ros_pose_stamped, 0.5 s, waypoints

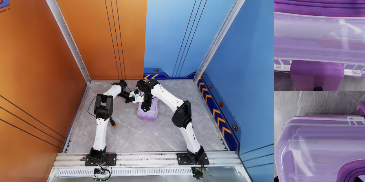R 334 -6 135, 1 6 -100, 98 -19 0, 78. L 432 68 71, -11 -78 -61, -99 12 2, 0. Camera -142 63 873, 65 0 -76, -1 -100 -1
right_pose: {position: {x: 0.3345, y: -0.0060, z: 0.1353}, orientation: {x: -0.772, y: -0.634, z: -0.023, w: 0.021}}
right_gripper: {position: 0.0785}
left_pose: {position: {x: 0.4317, y: 0.0683, z: 0.0706}, orientation: {x: 0.599, y: -0.670, z: 0.285, w: 0.334}}
left_gripper: {position: 0.0000}

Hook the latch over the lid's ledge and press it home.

right_pose: {position: {x: 0.3374, y: -0.0133, z: 0.1181}, orientation: {x: -0.785, y: -0.619, z: -0.004, w: -0.003}}
right_gripper: {position: 0.0719}
left_pose: {position: {x: 0.4305, y: 0.0391, z: 0.0683}, orientation: {x: 0.601, y: -0.668, z: 0.292, w: 0.327}}
left_gripper: {position: 0.0004}
